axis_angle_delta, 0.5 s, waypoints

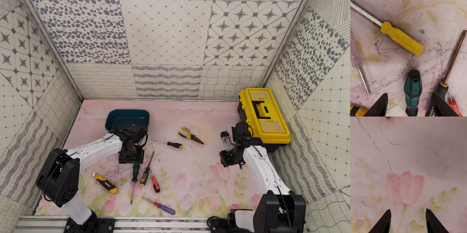R 257 -295 113, 22 6 -97, 26 -97 0, 50. L 274 149 61, 10 0 -99, 0 -100 0, 62. Camera -119 -42 902, 63 -1 -78, 0 -100 1

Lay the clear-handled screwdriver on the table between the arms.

right position: 0.0 0.0 0.0; gripper: 5.0
left position: 5.8 9.3 2.0; rotation: 0.04 -0.82 0.57 8.8; gripper: 5.1
